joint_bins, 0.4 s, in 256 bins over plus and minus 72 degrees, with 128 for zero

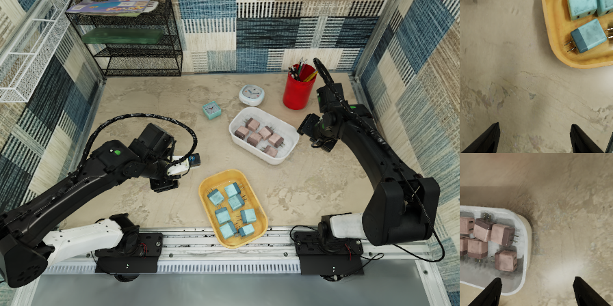R joints 7 74 60 -51 -1 40, 298 -270 150, 40 5 -91, -50 -83 -26, 67. L joints -40 56 50 -58 -1 41, 178 159 150, 33 -26 -91, -94 -19 -28, 67. Camera -184 -19 860, 52 1 -86, -1 -100 -2

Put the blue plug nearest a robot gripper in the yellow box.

done
